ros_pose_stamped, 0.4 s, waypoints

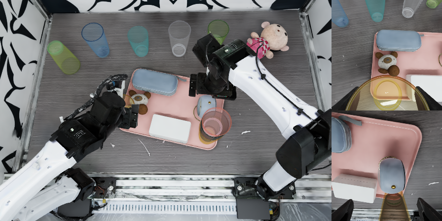R 289 -113 156, 3 7 -100, -7 -99 -8, 89. L 250 158 170, 64 -17 -75, -21 -98 4, 80. Camera 2 1 873, 31 3 -95, 0 -100 -3
right_pose: {position: {x: 0.2893, y: -0.1130, z: 0.1559}, orientation: {x: -0.999, y: 0.033, z: -0.014, w: 0.037}}
right_gripper: {position: 0.0887}
left_pose: {position: {x: 0.2497, y: 0.1581, z: 0.1698}, orientation: {x: 0.931, y: -0.093, z: 0.349, w: 0.059}}
left_gripper: {position: 0.0803}

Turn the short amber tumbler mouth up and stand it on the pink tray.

right_pose: {position: {x: 0.2808, y: -0.1205, z: 0.1425}, orientation: {x: -0.999, y: 0.032, z: -0.002, w: 0.005}}
right_gripper: {position: 0.0898}
left_pose: {position: {x: 0.2522, y: 0.1584, z: 0.1382}, orientation: {x: 0.933, y: -0.100, z: 0.343, w: 0.041}}
left_gripper: {position: 0.0734}
